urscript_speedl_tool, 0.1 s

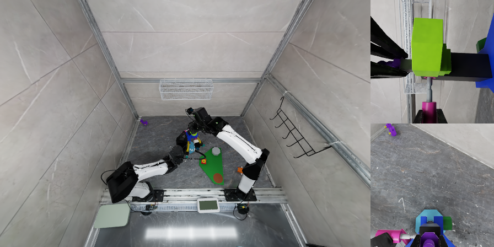R 40 589 480, -41 70 58, 81 -1 58, 19. L -6 632 445, 18 -2 98, 1 100 2, 13. Camera 910, 0 76 65, 100 0 0

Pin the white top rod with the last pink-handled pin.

speedl(in_tool([0.004, -0.002, -0.002, 0.00, 0.00, 0.00]), a=5) # right
rq_move(255) # right
speedl(in_tool([0.000, 0.000, 0.000, 0.00, 0.00, 0.00]), a=5) # left
rq_move(255) # left
